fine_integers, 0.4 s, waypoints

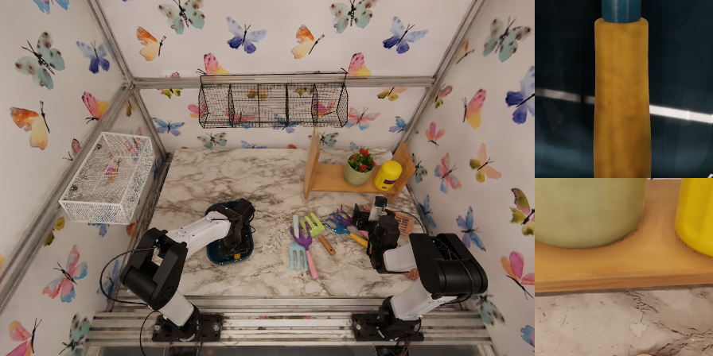R 371 -322 96, 95 -13 -28, -13 -99 3, 93. L 229 168 47, 2 0 -100, 18 -98 1, 36. Camera -108 55 894, 62 0 -79, 0 -100 -1
37103,-32215,9631,24315,-1308,18249,9320,22872,16819,4665,31235,2871,287,3599

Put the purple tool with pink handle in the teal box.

37105,-32219,9636,24313,-1312,18249,9320,22649,16172,11470,31293,2900,253,3860
